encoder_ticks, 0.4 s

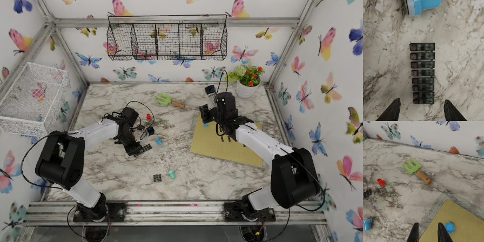R joints 21 84 55 -4 -7 3, 396 -127 196, 74 42 -52, 43 -89 -12, 22. L joints -20 96 57 -44 7 42, 274 186 46, 8 -15 -99, -89 -46 -1, 54. Camera -142 -29 878, 57 0 -82, 0 -100 0
2292,3001,2674,2008,1964,2080,22,1823,3136,2691,1550,2126,2523,54

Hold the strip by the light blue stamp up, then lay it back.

2292,3001,2674,2008,1964,2080,22,1826,3160,2652,1619,2127,2499,55
